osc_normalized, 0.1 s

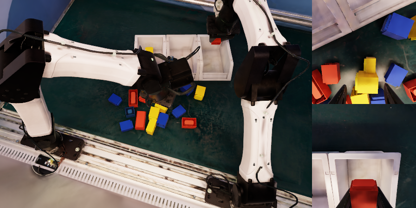R 501 -130 115, 21 7 -98, 28 -96 -1, 31. L 240 1 71, 34 -5 -94, -13 -99 1, 54. Camera -87 -78 699, 42 13 -90, 28 -96 -1

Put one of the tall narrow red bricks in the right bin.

[0.001, 0.008, -0.097, -0.010, 0.005, 0.000, 1.00, -0.001, 0.005, -0.031, 0.004, 0.003, 0.002, -0.14]
